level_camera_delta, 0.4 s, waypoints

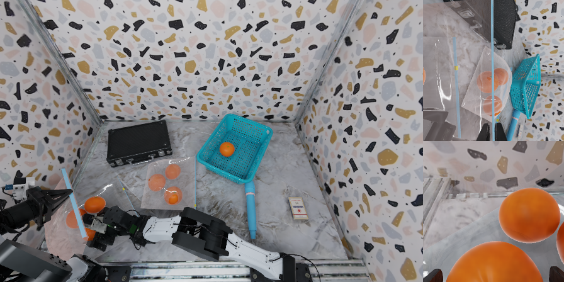R -424 753 196, -94 34 2, 2 0 100, 88. L -443 573 257, 44 49 75, 41 -86 32, 3. Camera 792, 2 77 64, 100 -2 0

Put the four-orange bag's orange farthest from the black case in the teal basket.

R502507498500499497486 L500500500500500500497
